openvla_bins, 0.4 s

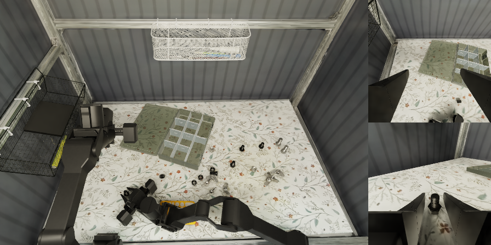R -235 285 875, -80 -31 52, 58 -63 52, 30. L -241 23 752, 0 -18 98, 100 -1 -1, 86. Camera 887, 0 -63 -77

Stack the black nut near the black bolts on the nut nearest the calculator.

132 125 119 128 128 128 81 128 128 128 128 128 128 255
